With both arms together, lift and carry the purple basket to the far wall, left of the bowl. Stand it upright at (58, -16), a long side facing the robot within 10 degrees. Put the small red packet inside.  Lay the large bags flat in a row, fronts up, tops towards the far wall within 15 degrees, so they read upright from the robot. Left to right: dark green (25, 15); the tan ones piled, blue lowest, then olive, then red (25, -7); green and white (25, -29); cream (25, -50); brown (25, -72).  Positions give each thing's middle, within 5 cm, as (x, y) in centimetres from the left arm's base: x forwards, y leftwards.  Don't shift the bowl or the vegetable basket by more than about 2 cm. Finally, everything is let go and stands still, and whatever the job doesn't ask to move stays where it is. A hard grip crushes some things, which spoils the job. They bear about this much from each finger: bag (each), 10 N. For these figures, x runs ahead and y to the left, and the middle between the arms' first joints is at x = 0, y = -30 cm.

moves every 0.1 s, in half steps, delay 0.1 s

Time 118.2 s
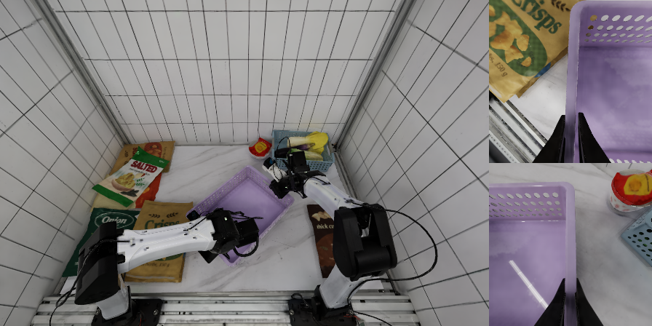C549 R524674371457579543572501570011 L467673311467590528569502573013

R488474485 L495472497
R487472487502496504490 L497472498
R488474489503496502490 L496478499
R487482494503494502490 L499486502
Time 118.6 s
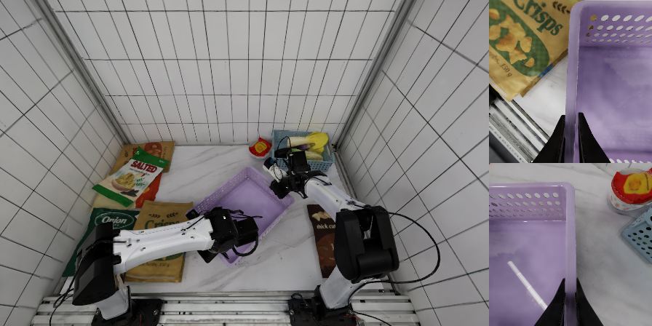C549 R524672370457579543572502569011 L466670311468590528570503572013

R489492498503494502490 L502496501
R491498499502494501490 L505502503
R493498500502494501490 L505502503
R493498500 L505502503
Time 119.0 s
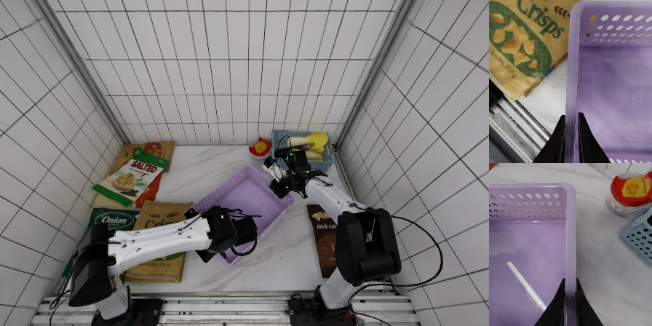C549 R524671369456579543572502569011 L466669311468591528570503572013

R493498500 L505502503
R493498500 L505502503
R493500500 L505502503
R493500500 L505502503
R494502498 L505504503
R494502498 L505504503
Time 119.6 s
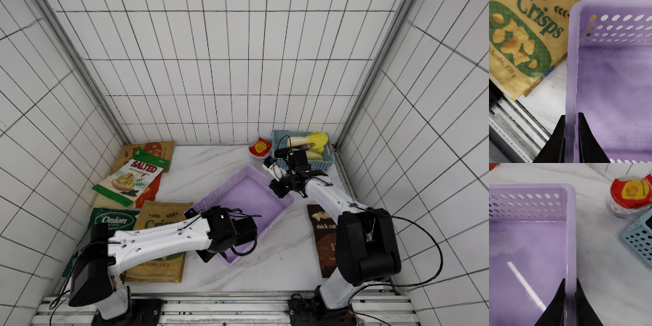C549 R524670370456578544572501570011 L466669311468591528570503572013

R494502498 L503504502
R494502498 L502502501
R494502498
R495504497
R495504497
R495504497
R495504497
R495504497
R495504497
R495504497
R488480511499506502490 L481478528500508500490
R480456523499512502490 L458454556500514500490
R477450528499520502490 L443448575502522501490
R478466522496526502490 L438456579502526501490
R486492510490530501490 L441474574499530504490
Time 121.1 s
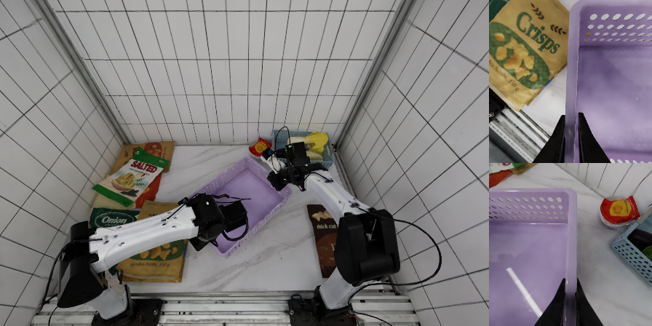C549 R520660375456575550574499567011 L459661320472591530574501567013

R494510506487534498490 L448490576501532506490
R497512505488536497490 L451498578502534504490
R495514504489536495490 L451504581503534502490
R494518506489536498490 L452506583503534502490
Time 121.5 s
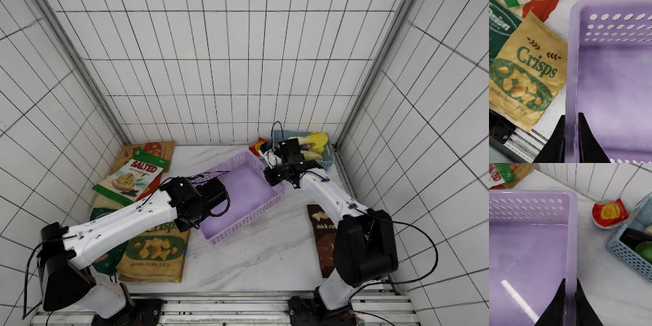C549 R518658376463575554582500557011 L451658329475592532582502557013

R492518509491536496490 L455508586503534502490
R489520512491536496490 L459510588505532503490
R496520509492526497490 L475512563506524502490
R494522513492526497490 L478512562506522502490
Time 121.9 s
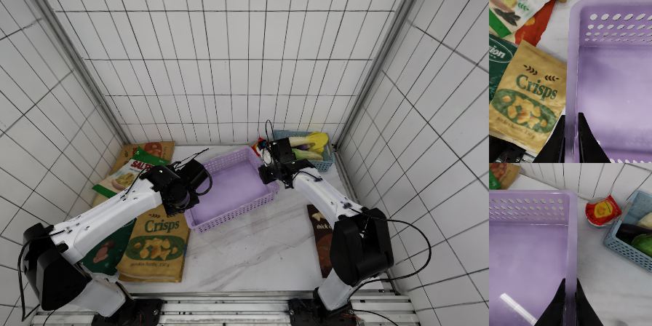C549 R515657378471576559590500543011 L441657342481592534590502543013

R492522516492526497490 L474514569506522502490
R485524523492528497490 L470514578504524501490
R481528528492528497490 L469516587504524501490
R486528532491530496490 L473516592504524501490
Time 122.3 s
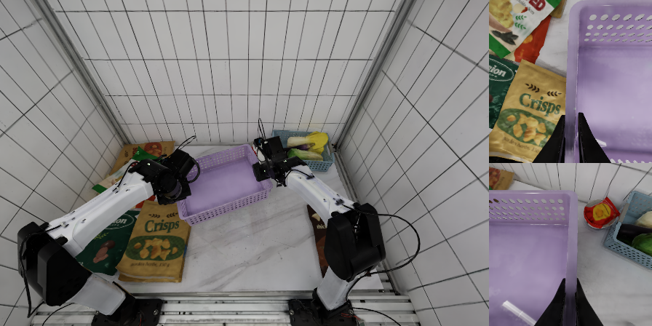C549 R510657381476576560593501537011 L434657351484592536593502536013

R488526533493528496490 L477514588504522501490
R486524536493526496490 L477512588504522501490
R484524535495526497490 L475512589504522501490
R484524535495526497490 L478514584506520499490
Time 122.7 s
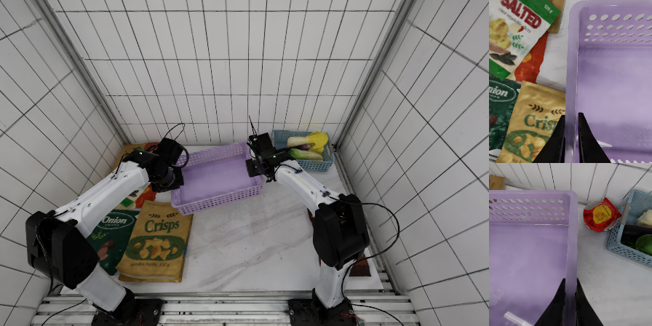C549 R506658386480576561595501530011 L428658361487592536596502529013

R482526534495526497490 L478514584506522499490
R480524537495526497490 L477514588506520499490
R486524536496526495490 L480512585507520500490
R485524538496526495490 L480514588506520499490
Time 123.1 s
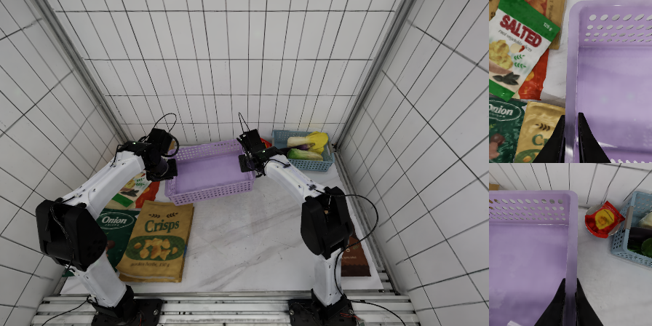C549 R500659393485576563598501522011 L419659375490592537598502521013

R484526535494526494490 L480516588506520499490
R485526533496526495490 L482514584506518499490
R483534532493526496490 L482520582504520498490
R483538529493526496490 L481524579503520499490
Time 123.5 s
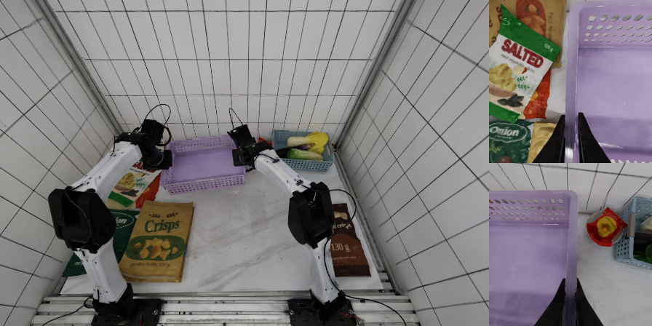C549 R495659398489576564599501516011 L414659385493592539599502515013

R488536526494524494490 L488524569503516499490
R490550522494524494490 L491536564501516498490
R492560519493524493490 L495546562501516498490
R496574517494522494490 L500562555502514497490
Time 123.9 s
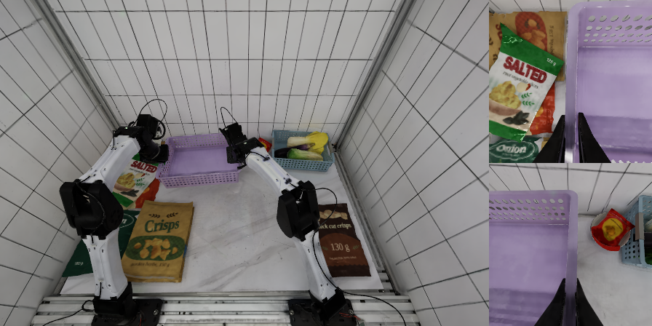C549 R489662403493576564600502509011 L407662396495592540600502507013

R501590513496520492490 L503576545502512497490
R509592508497518493490 L513580535502510497490
R511594512500516493490 L516580534505508496490
R513588513500514493490 L518576531507506497490
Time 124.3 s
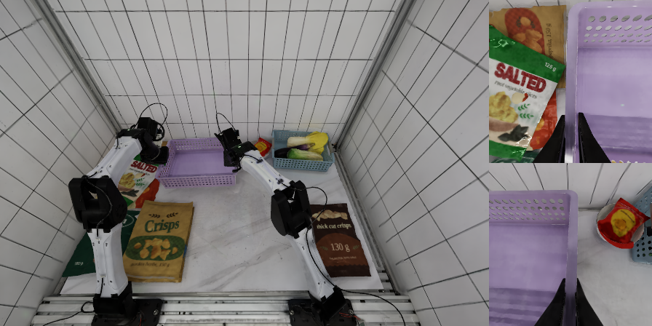C549 R487670404495578562600502506011 L405670399497593538600502504013

R513582513502514494490 L517570528508506496490
R514562512502514494490 L518550527509506497490
R515546510503514492490 L519532525509504497490
R517536511504512493536 L522522524509504497534
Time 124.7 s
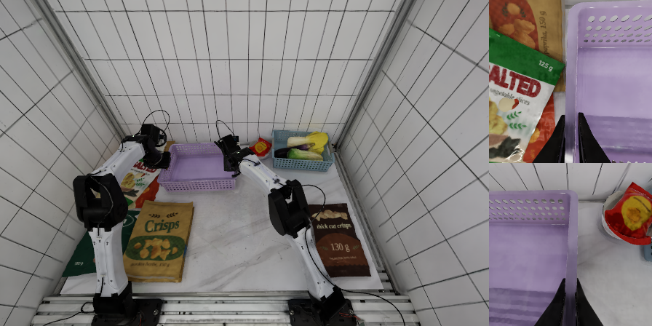C549 R487677404496579562600502505011 L405678400497593537600502503013

R518532509502512494536 L523518523508504498534
R524534511503516492526 L523524513502502497524
R551530524506526492500 L518532495493500496500
R567528533506530492500 L513534487491498496500
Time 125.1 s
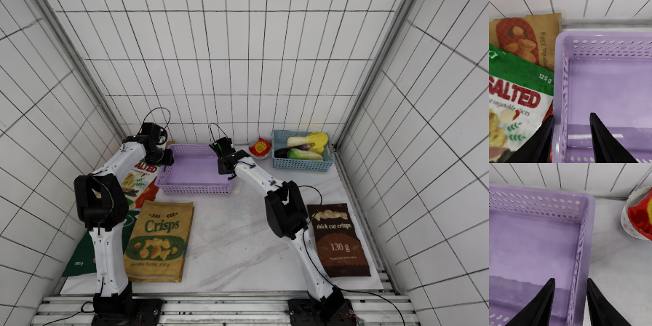C549 R479678401489579560599504514046 L406676405498589545600503500046

R562528529504528491500 L508534484489498495500
R554500519507524490500 L507512476491498496500
R537470505511518491500 L505492470495498497500
R521422490517512492500 L504454462501498496500
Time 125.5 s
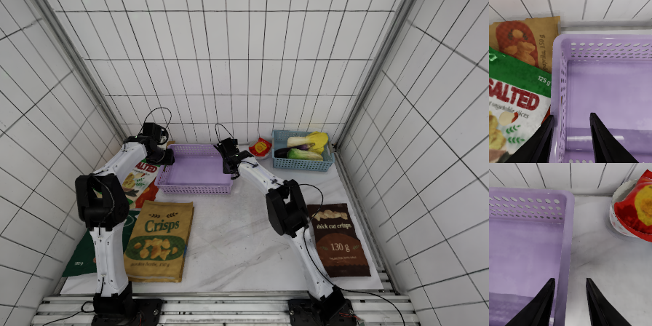C549 R487682404497579561600502503046 L406676406497588547600503500046

R509380479525506495500 L505418453505498496500
R507374483524506497500 L505418460505498496500
R504380493524504499500 L504422476509498497500
R506410502520504499500 L504440486508498496500
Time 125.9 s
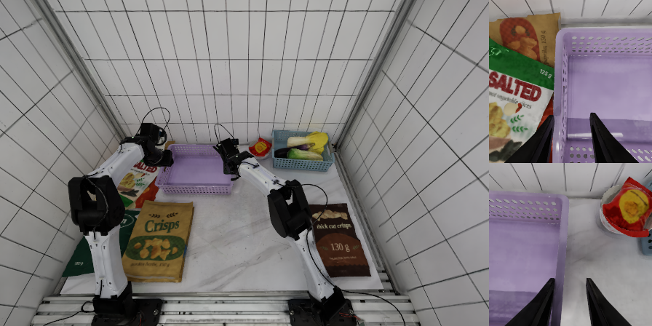C549 R487677401498577563600500503046 L407672401498589546600503500046

R509440501514504497500 L503460488505498496500
R508452498511504495500 L503466488
R508452498509504497500 L503466488
R505454496509502497500 L503464492
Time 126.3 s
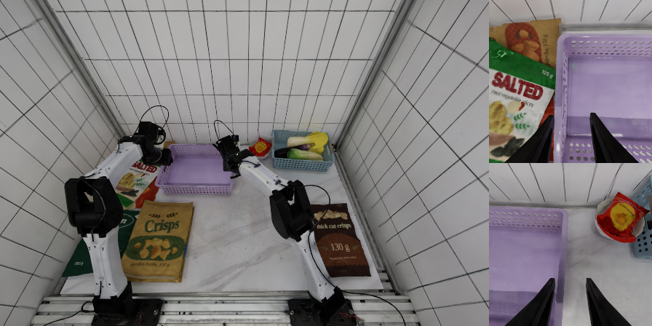C549 R487673402499575566600500502046 L407670400498588547600502500046

R503458495507502500500 L502468497
R501474496 L501482498
R502494497 L500496500
R501512498
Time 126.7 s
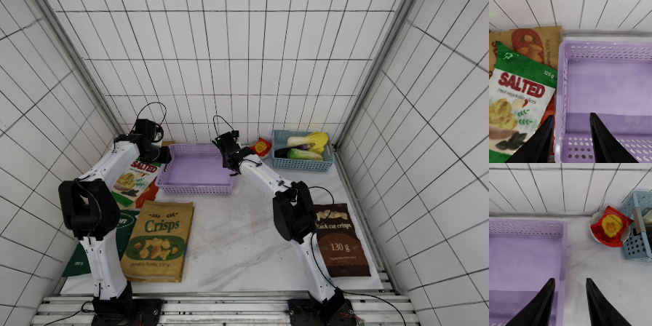C549 R488665402500571570600500500046 L407665400499587549600501501046

R501518498
R501516498
R500514500
R500514500
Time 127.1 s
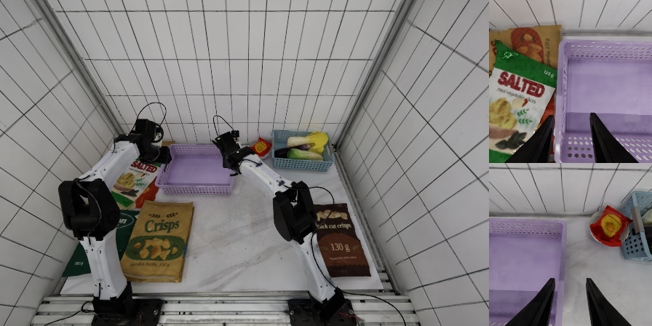C549 R488666402500572570600500500046 L407666399499587549600501501046

R500512500
R500512500
R500512500
R500512500
R477530499488502499500 L477518509490502501500
R454546501477504499500 L454536515480504501500
R457550500481504499500 L461550512480506501500
R474552485484502499500 L467570495480504501500
R500554474485502497500 L486578478480504501500
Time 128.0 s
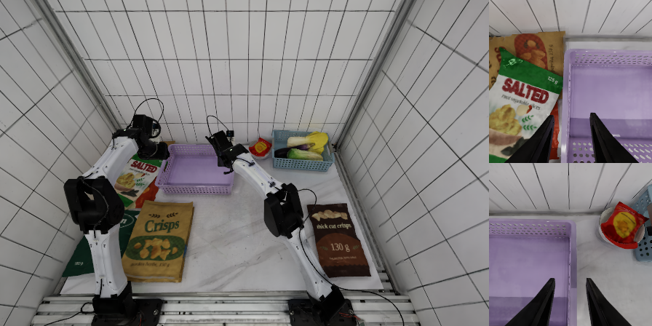C549 R482672403502576565600498499046 L402667403499589546600501501046

R502544489494502501500 L497574483487506501500
R499544497 L498580489490504501500
R495538504503502507500 L498584496494504501500
R489510509508502510500 L499566502
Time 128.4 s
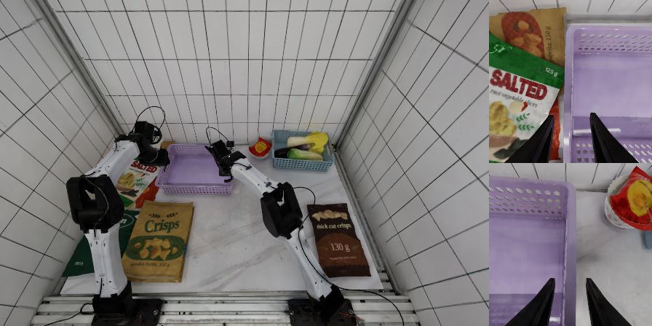C549 R484683399505580559600494499046 L402674401499591541600501500046

R485490516511500512500 L497552505
R487482516509500511493 L497538505499504502493
R488478511508500510493 L498532503497504501493
R492478509506500509486 L498534499496504499486
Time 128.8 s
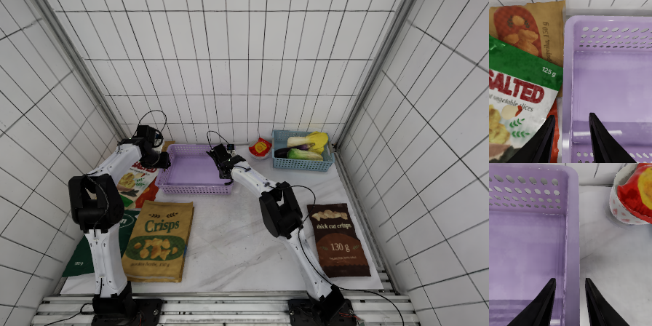C549 R483686400504580560600495499040 L402677402499590543600501500040

R493478507504500508486 L498534496494502501486
R493478507504500508486 L498534496494502501486
R492480504504500508486 L496534495494502501486
R491482503504500508486 L499534494494502501486
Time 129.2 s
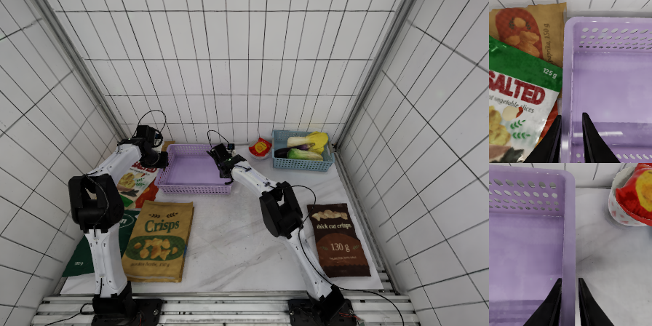C549 R484686401504579561600496499022 L402678402499590543600501500021

R492484502504500505489 L502528494494502498489
R494490501502500504492 L503516495496502499492
R496490499503500499495 L504514493496502499495
R497490501503498495493 L504514493496502499495
